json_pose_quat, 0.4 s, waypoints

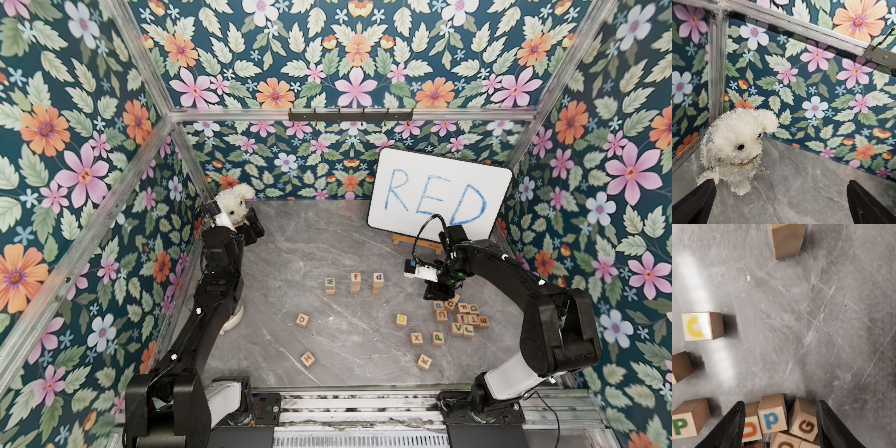R 294 -214 95, 9 28 -96, 96 -28 1, 49. L 406 330 300, 98 14 -13, 17 -94 28, 93. Camera -122 63 907, 64 0 -77, -1 -100 0
{"right": {"position": [0.294, -0.214, 0.095], "rotation": [0.085, -0.791, -0.593, -0.123], "gripper": 0.049}, "left": {"position": [0.406, 0.330, 0.300], "rotation": [0.048, 0.735, 0.160, 0.657], "gripper": 0.093}}

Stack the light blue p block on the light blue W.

{"right": {"position": [0.279, -0.227, 0.079], "rotation": [0.110, -0.736, -0.657, -0.119], "gripper": 0.048}, "left": {"position": [0.406, 0.331, 0.301]}}
